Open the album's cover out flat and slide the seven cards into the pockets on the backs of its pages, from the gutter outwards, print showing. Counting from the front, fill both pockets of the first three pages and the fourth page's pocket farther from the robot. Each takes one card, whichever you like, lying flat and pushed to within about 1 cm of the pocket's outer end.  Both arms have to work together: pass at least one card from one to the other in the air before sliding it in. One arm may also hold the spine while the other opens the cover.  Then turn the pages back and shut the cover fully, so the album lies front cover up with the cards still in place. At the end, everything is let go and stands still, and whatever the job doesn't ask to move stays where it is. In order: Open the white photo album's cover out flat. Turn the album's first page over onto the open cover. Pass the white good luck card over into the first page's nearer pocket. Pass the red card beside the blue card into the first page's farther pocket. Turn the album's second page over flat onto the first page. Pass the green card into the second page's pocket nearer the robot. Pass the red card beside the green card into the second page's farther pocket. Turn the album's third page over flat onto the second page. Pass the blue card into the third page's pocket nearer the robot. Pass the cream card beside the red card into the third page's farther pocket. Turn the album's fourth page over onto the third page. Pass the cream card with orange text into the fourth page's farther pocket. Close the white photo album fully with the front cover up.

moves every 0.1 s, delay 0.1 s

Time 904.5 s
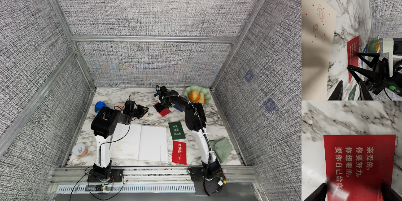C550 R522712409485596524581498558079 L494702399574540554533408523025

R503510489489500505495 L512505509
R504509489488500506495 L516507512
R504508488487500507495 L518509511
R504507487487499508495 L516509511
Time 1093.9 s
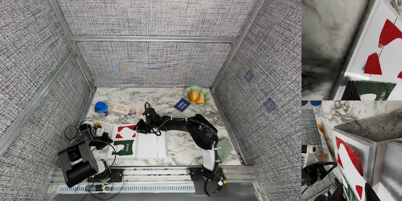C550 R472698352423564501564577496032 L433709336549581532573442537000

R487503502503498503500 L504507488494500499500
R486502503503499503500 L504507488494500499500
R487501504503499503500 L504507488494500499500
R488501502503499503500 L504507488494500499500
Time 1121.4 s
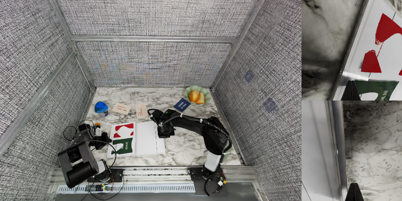C550 R524701340505600499600495505000 L431709336547582534573443537000

R498496502 L509507485492501497500
R498497502 L509507485492501497500
R498498502 L509507485492501497500
R498498501 L509507485492501497500
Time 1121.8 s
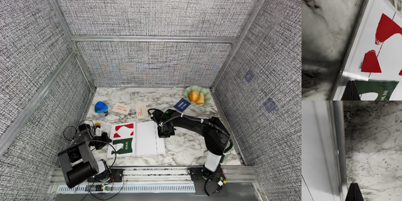C550 R524700340505600500600495505000 L431709336547582534573443537000

R498498501 L509507485492501497500
R498498501 L509507485492501497500
R498498501 L509507485492501497500
R498499501 L509507485492501497500
L509507485492501497500
L509507485492501497500
L509507485492501497500
R488502500 L506506490495501498500
R477505499 L502505495497500499500
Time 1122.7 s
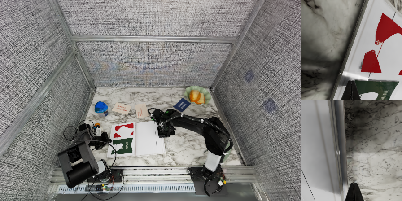C550 R523700341504600500600496505000 L431709336547582534573443537000

R475507499 L502505495497500499500
R479514495498499498500 L503505495497500499500
R489516493497499497500 L503505495497500499500
R492514495497500498500 L503505495497500499500
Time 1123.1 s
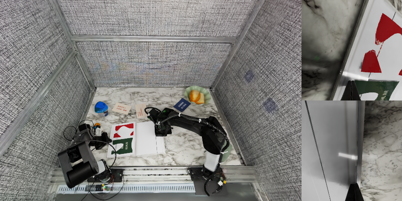C550 R518698342504600502600496504000 L431709336547582534573443537000

R491511496 L503505495497500499500
R491511496 L503505495497500499500
R491510496 L503505495497500499500
R490510496 L503505495497500499500
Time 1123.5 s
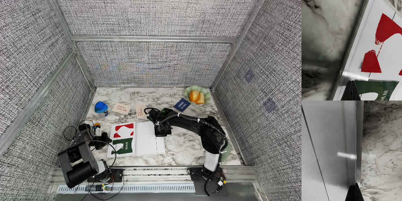C550 R519699342505600502600495503000 L431709336547582534573443537000

R491508497 L503505495497500499500
R490505498 L503505495497500499500
R489500499500499504500 L503505495497500499500
R488497499500499504500 L503505495497500499500
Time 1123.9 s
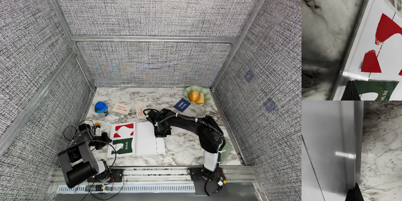C550 R519700341509600500600491504000 L431709336547582534573443537000

R487489499500499506500 L503505495497500499500
R485482499500499508500 L503505495497500499500
R482469499499499515500 L503505495497500499500
R478458498499499521500 L503505495497500499500
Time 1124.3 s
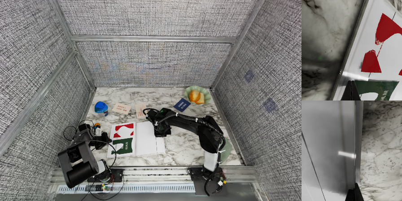C550 R519699341509600500600491504000 L431709336547582534573443537000

R477456498499499524500 L503505495497500499500
R471454498500498529500 L502493497498500500500
R468457498499498531500 L501481500500500500500
R464461498499497533500 L501464500
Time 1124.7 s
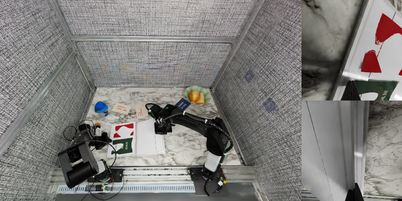C550 R515688341492600500600508502000 L431708336546582533574444537000

R462463499499497534500 L500448502
R463465501500498533500 L499442507
R465469500500498531500 L501444505
R470474501499499527500 L513453507502502494519
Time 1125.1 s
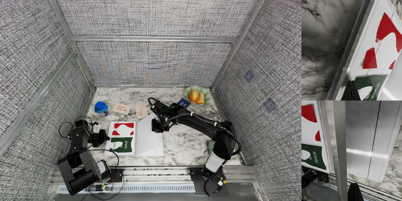C550 R503678339461592497592539505000 L430697336544583533575445538000

R472477501500500524500 L523456513503503490519
R474478502500501522500 L530456520505503487514
R483482503501501517500 L524463519506501488500
R491485504502501512500 L525462522506500486519
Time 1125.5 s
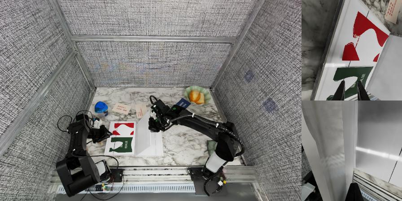C550 R494674339443582495582557503000 L435687338550582530574442535019

R498488504502501507500 L527459524507500485519
R502490503502501505500 L532453529508502484510
R504491503502501503500 L524459524508501486500
R504492502503501503500 L525459524508501485519
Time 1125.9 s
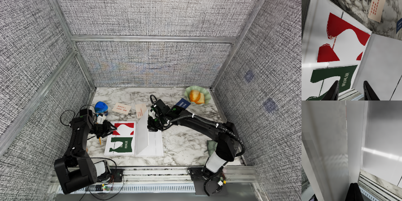C550 R491673339438578495578562503000 L442680343558576530569435532037

R504493501502500502500 L527458525508501485519
R503497502 L531453527509502484510
R502500502 L525457525509501486500
R501502502 L521459523509500487519
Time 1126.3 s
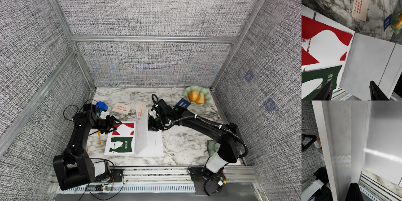C550 R492670339436577496577564503000 L450672348566569530562427529056

R501502501 L519462521508501487519
L519463521508502488511
L517464519509502489500
L516467517509501490500
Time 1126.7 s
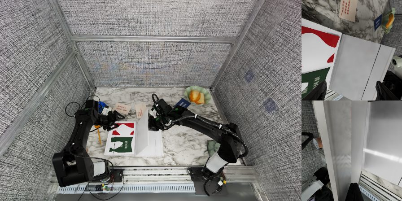C550 R492670339436577496577564503000 L453669352570564530558423529075

L514468514509501491500
L512469514509501492500
L511468514509502492500
L511468514509502492500
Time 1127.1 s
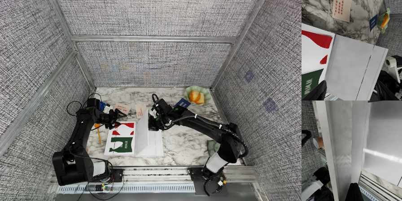C550 R492670339436577496577564504000 L456666354573561531554421528075

L512469513509502492500
L511472511508502493500
L509474510508502493500
L507475509508502494500
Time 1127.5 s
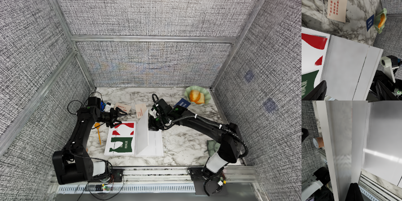C550 R492670339436577496577564504000 L457664355574559531553420527075

L506476509508502494500
L506476508508502495500
L506476508508502495500
L505479507507502496500
